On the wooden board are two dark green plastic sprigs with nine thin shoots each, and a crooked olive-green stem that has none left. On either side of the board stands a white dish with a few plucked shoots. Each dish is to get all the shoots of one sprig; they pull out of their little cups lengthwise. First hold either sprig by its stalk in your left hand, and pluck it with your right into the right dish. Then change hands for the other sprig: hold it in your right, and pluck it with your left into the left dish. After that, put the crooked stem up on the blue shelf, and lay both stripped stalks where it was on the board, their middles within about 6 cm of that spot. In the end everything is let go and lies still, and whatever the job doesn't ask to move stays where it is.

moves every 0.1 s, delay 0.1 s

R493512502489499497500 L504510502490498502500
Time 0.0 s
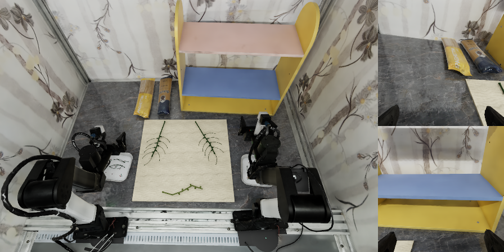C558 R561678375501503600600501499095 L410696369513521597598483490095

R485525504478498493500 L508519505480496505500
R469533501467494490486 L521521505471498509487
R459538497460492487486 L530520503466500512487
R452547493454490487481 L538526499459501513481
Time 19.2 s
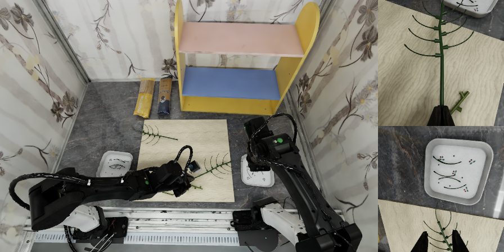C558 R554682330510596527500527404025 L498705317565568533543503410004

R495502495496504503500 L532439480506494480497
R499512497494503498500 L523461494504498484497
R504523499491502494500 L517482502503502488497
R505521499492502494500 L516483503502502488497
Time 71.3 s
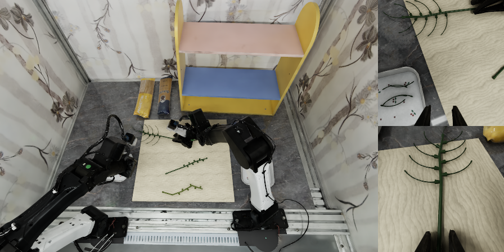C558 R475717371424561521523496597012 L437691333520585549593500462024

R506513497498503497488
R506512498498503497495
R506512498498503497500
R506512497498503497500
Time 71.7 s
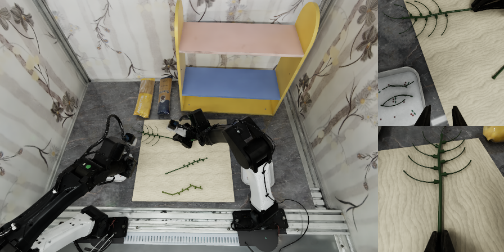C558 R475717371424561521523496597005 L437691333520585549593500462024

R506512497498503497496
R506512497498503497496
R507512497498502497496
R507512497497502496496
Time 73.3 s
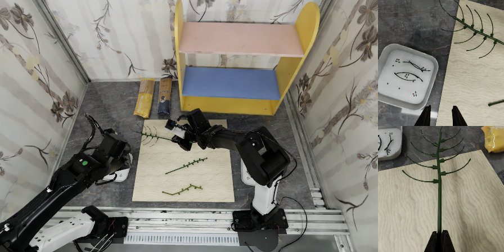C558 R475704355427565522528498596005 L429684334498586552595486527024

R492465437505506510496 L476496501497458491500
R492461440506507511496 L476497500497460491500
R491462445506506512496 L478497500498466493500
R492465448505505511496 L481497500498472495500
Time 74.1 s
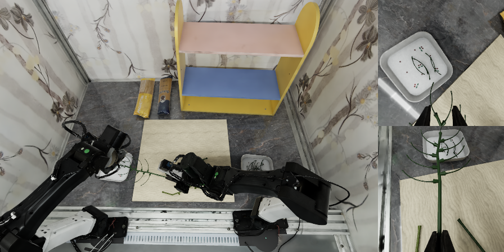C558 R472697317423560524527497596005 L422683335485588544566476571024

R495502504501500504496 L499520498491502503500
R494496504502500504496 L498515497493502502500
R492485504503499507496 L498508497495501501500
R491480504503499508496 L497506497496501501500
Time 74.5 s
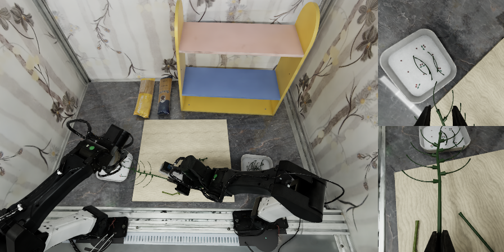C558 R473702317426563523528497596005 L422686335483590540567480572024

R492481504503500508496 L497506497496501501500
R492482503503499507496 L497506496496501501500
R493483503502499506496 L498506496496501501500
R495486502502499505496 L499505497497501501500
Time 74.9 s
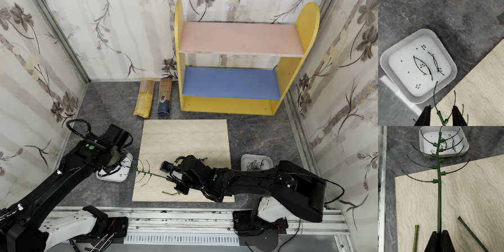C558 R472701317424560524528497596005 L422686335484590540567481572024

R496488500501499504496 L499504497
R497491501501499503496 L498502497
R498495500 L498501498
R499498501
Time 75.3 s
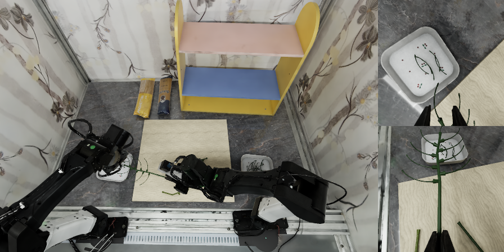C558 R471698317421557524527497596005 L422688335483591538568482572024

hold
hold
hold
hold
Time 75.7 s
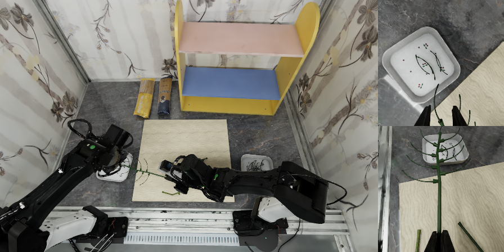C558 R471698317421557524527497596005 L421688335483591538568483572024

hold
hold
hold
hold
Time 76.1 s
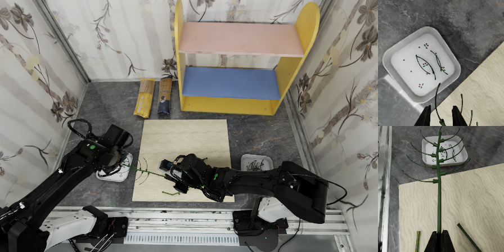C558 R470697317421556524527497596005 L421688334483591537568483572024

hold
L499510499495500503500
L498521497489500506500
L498526496486500507500
L498526496486500507500
L498515496492500504488
L499508497495500503488
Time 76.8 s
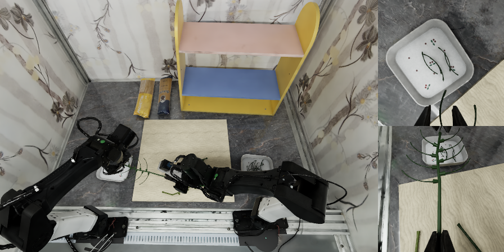C558 R470697317421557524527497596005 L421696334477594525568498573019

L499503498498500501481
L498503498498500501487
L493496501499502501500
L487490504500504500500
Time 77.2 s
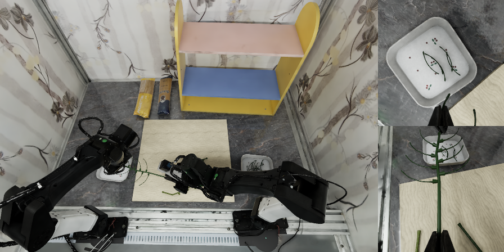C558 R470698317421557524527497596005 L421696334477594524568498573003

L476482510503504500500
L470475516505504500498
L476477520507503499498
L484481523508502499498
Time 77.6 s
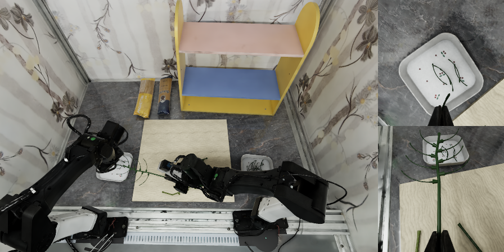C558 R470697317421557524527497596005 L412693335476594524568498574003

L495512520507502499498
L500539517506501500498
L501556511503500501498
L500558510
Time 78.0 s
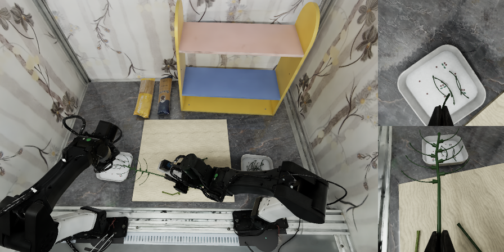C558 R470697317421557524527497596005 L408699337476594525568497573003

L500539512504500501498
L500525511504500501498
L499509508502499502515
L497501502500499503515
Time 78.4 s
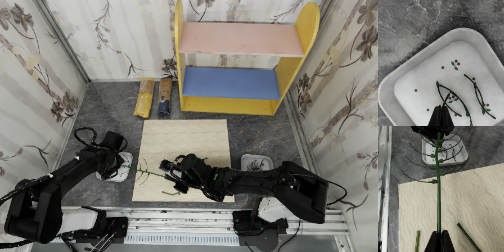C558 R470697317421557524527497596005 L408713335476594522568500573004

L496481496498499503512
L496462493497500502500
R498499500500501501496 L500438494499501500500
R497498501 L504423494501501498500
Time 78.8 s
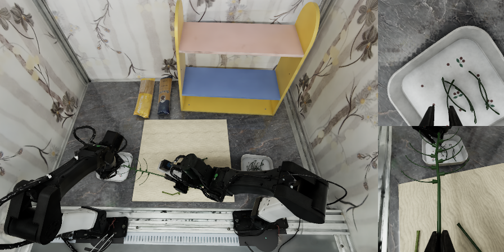C558 R470697317421557524527497596005 L408709334475595520568503573016

R481496499502500504496 L520433492506508492500
R466493496502499506496 L535448488510515487500
R446499485501493506496 L553479478515524481500
R433504473500487504496 L565499474519529477500
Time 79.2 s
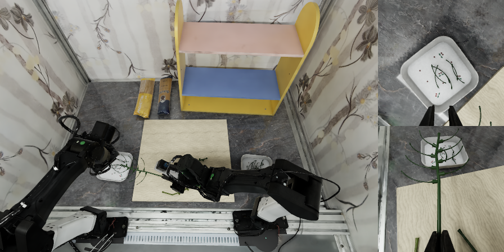C558 R466698317421556524527496596005 L414688333485593532573488567016

R441504471500485502496 L554511475515523480500
R455503473500484501496 L540508483511515484500
R483510485499492500496 L521505500504506493500
R501522494499500499496 L508512507497502501500
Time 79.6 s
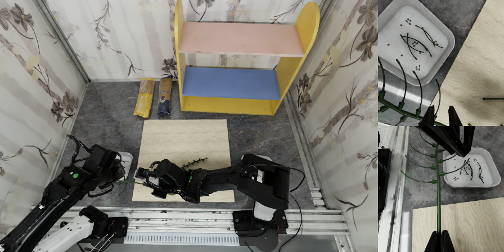C558 R449700311418556514515496599005 L426691322510589544583469545016

R507524496 L503510509496500502500
R506519495499501498496 L504505508
R502509495 L505497508
R500504495 L505494508504500498500
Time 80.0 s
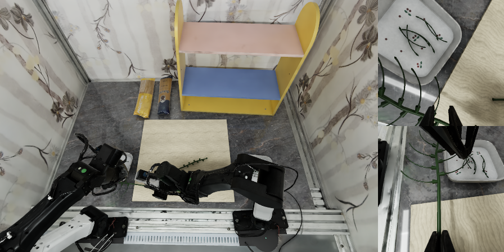C558 R450705311419557515516496599005 L427696322506593537585475547016

R500504495 L505494508504500498500
R500505495 L505495508504500498500
R501506495 L504495507503500498500
R502506496 L503496505
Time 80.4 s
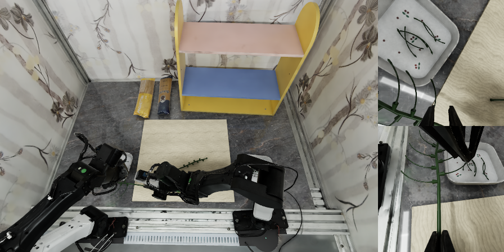C558 R449705310419556514515497599005 L427696323507592539585473546016

R502505498 L502497503
L502497502
L501498502
L501498501
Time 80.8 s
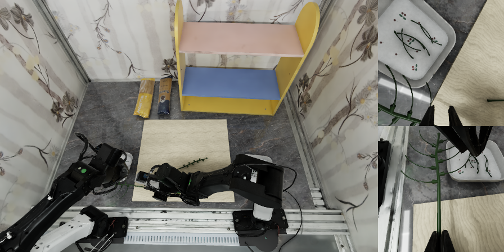C558 R449706310419557514515497599004 L428695324508591540584473546016

L501498501
L501498501
L501498501
L501498500
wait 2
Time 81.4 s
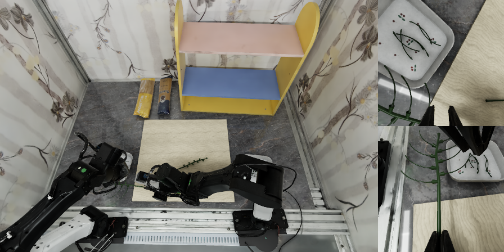C558 R449706310419557514515497599004 L428695324508591540584472546016

hold
L498509497495500503500
L497519495489500506500
L495529491483500509500
L493534488480500510500
L493529486483500509500
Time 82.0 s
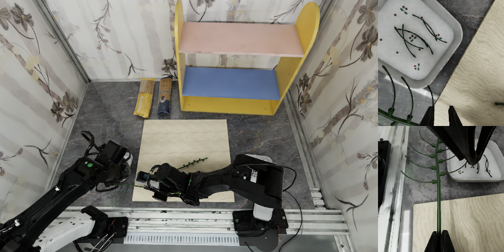C558 R449706310419557514515497599004 L428700324503595530586482548016

L493521486486500507500
L494513488491500505496
L494509489493500504500
L496505492495500503485
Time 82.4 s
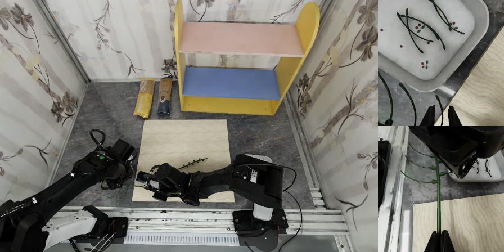C558 R449706310419557514515497599004 L427706322497598519586493550015

L497504493495500503487
L498497514498503502500
L499489536501505500500
L494487560502505499500
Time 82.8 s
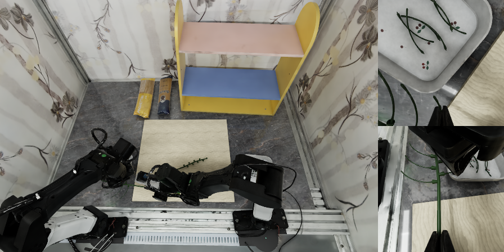C558 R450706310419557515516497599004 L427706324496599516587496550003

L488489573502504500500
L486496561501504501498
L488500546500505501498
L480513508501505500498
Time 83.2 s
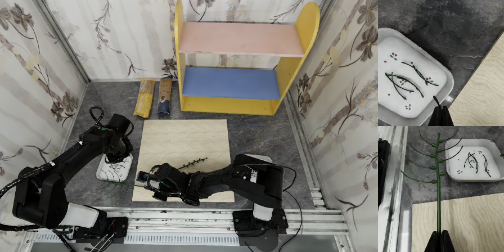C558 R450706310419557515515497599004 L423702348497598520586493550003

L469525481500504500498
L470536469498502501498
L478535472496501501498
L492521484497501501515
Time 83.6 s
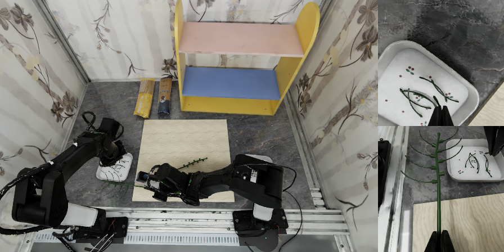C558 R449706310419557514515497599004 L415709344496598519586494551003

L497510486496501500515
L497491483494500501512
L497475480493499501500
L498458474497493502500
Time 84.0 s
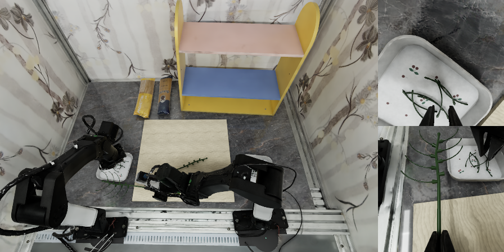C558 R450706310419557514515497599004 L414710341496599516586495550016

L499447470502488503500
L504466450507484503500
L507488436509482503500
L506505439507486503500
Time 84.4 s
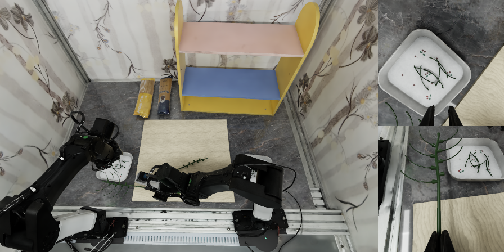C558 R450706310419557514515497599004 L417695336496596528582487556016

L502511451503489504500
L500517478496494504500
L500525492490499504500
L495524496490500504500
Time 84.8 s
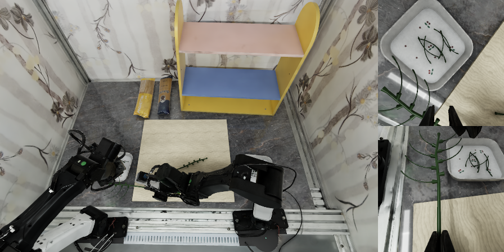C558 R450706310419557514515497599004 L422695324496594533579483558016

L495518496493500503500
L496511494497501502500
L496508494
L496508493498501502500
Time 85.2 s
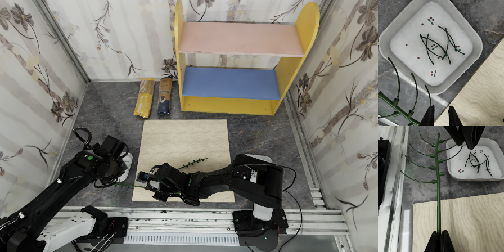C558 R450706310419557514515497599004 L421698325494596528579488560016

L496508492497501502500
L496507493497500502500
L497504495
L497503496
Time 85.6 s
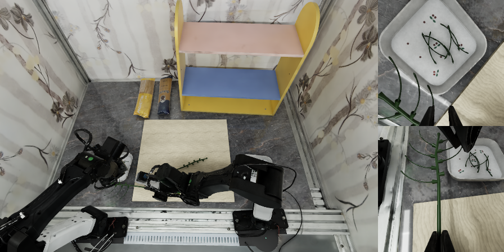C558 R450706310419557514515497599004 L421699324493596527580489559016

L498502497
L498501498
L498500499
hold
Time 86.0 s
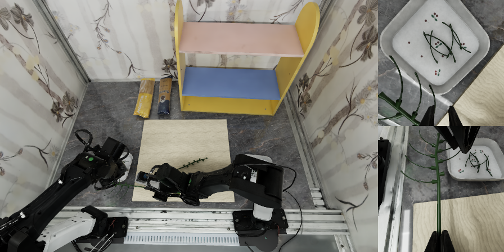C558 R450706310419557514515497599004 L421700323493596526580490559016

hold
hold
hold
hold
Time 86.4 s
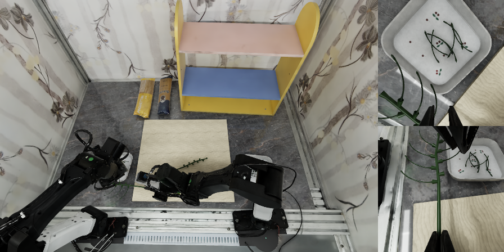C558 R450706310419557514515497599004 L421700323492596526580490560016

hold
L498509497495500503500
L497517493489500505500
L496522491486500506500
L496521490486500506500
L497513493491500504496
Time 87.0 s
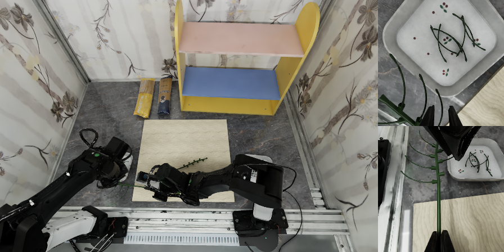C558 R450706310419557514515497599004 L420705321487598514580502560016

L498507495495500502500
L500503498498500501485
L501502499498500501487
L500495520500502500500
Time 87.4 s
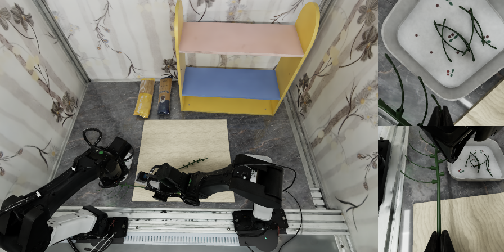C558 R450706310419557514515497599004 L419707321486598511580505560003

L499488541503505499500
L492483566504504499500
L488481581505504499500
L490487572504503499499
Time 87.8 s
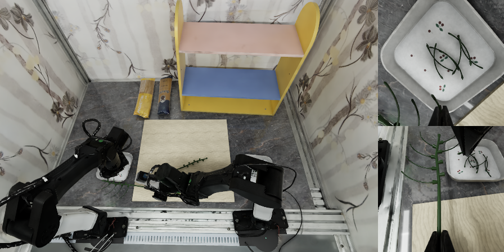C558 R449706310419557515515497599004 L417704332485598510580506560002

L493492556504503499499
L496511523504502498499
L495528500505501498499
L496535488502500498499
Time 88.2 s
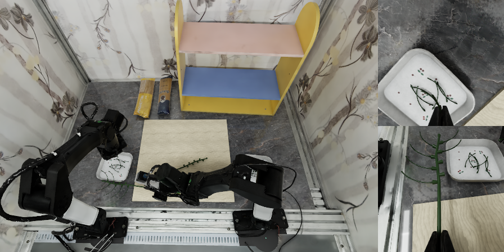C558 R449706310419557514515497599004 L413704347485598513580505560002

L497531487500500499499
L501510499502500498516
L502501501501500498516
L502482497500500499512
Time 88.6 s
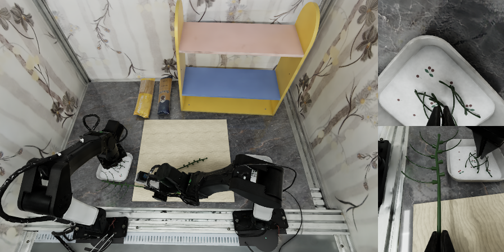C558 R449706310419557514515497599004 L411713341484598509580507560016

L502466494499500499500
L505449489504500497500
L509440485510500496500
L510460462514501494500
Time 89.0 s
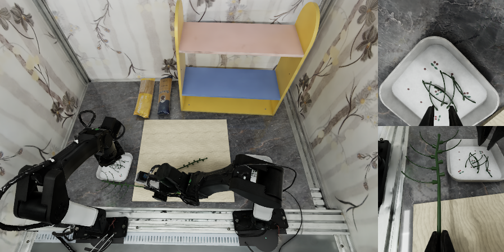C558 R449706310419557514515497599004 L411704340485598512580505560017

L511483445517501492500
L508501445513500494500
L506505457509500496500
L507507487502500497500
